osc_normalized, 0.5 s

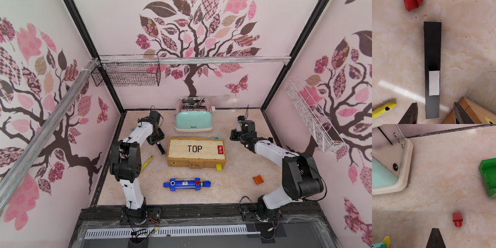R 426 -232 121, 75 14 -64, 3 -98 -18, 0. L 403 250 83, 23 0 -97, 51 -85 12, 39. Camera -128 71 888, 64 -1 -77, -2 -100 -1

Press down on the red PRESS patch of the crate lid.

[-0.125, 0.255, 0.164, -0.023, 0.336, 0.013, 1.00, -0.085, -0.072, 0.050, -0.334, -0.079, -0.049, 0.14]
